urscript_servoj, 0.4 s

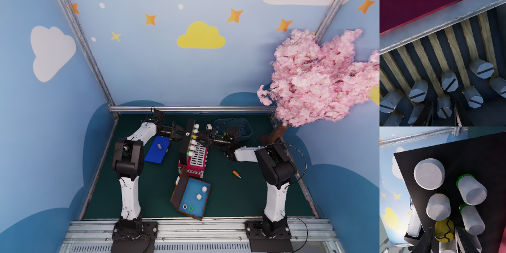R joints 24 115 60 55 -56 99, 397 15 197, 20 98 0, -16 3 -99, 30. L joints -9 121 95 -42 80 -91, 405 67 199, -10 -98 -15, 93 -15 34, 28. Camera -131 65 903, 65 -1 -76, -1 -100 1
servoj([0.4127, 2.0030, 1.0445, 0.9583, -0.9730, 1.7220]) # right
rq_move(174) # right
servoj([-0.1605, 2.1150, 1.6519, -0.7289, 1.4031, -1.5968]) # left
rq_move(179) # left

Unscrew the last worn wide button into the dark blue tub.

servoj([0.4130, 2.0050, 1.0465, 0.9583, -0.9744, 1.7264]) # right
rq_move(184) # right
rq_move(184) # left
